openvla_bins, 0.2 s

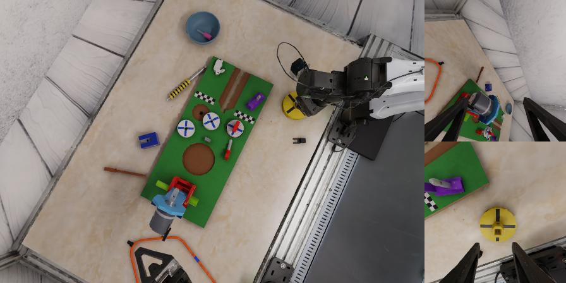R 282 -125 775, -14 -1 99, 80 -59 10, 53. L -129 247 521, -76 -43 49, -9 -67 -74, 89. Camera 845, 0 -13 -99

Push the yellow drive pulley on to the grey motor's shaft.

128 128 128 128 128 128 143 125 127 126 125 128 127 244
